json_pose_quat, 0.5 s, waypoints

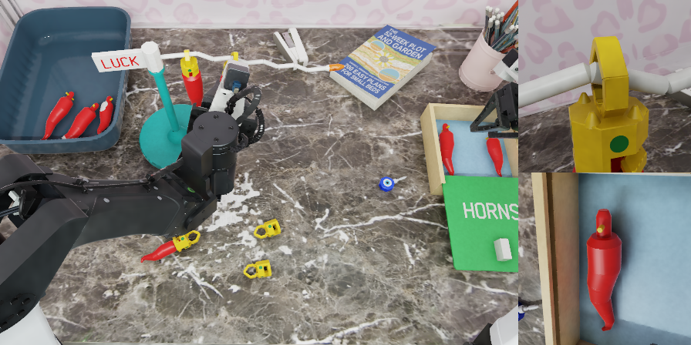R 406 -398 102, 12 40 -91, -1 -92 -40, 38. L 438 63 165, 99 -4 -13, -7 -96 -26, 28. Camera -2 3 716, 46 1 -89, 1 -100 0
{"right": {"position": [0.406, -0.398, 0.102], "rotation": [0.205, -0.977, 0.015, -0.059], "gripper": 0.038}, "left": {"position": [0.438, 0.063, 0.165], "rotation": [0.074, -0.744, 0.114, -0.655], "gripper": 0.028}}

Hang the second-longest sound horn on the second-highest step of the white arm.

{"right": {"rotation": [0.205, -0.977, 0.016, -0.059]}, "left": {"position": [0.439, 0.068, 0.175], "rotation": [-0.011, -0.707, 0.063, -0.704], "gripper": 0.000}}
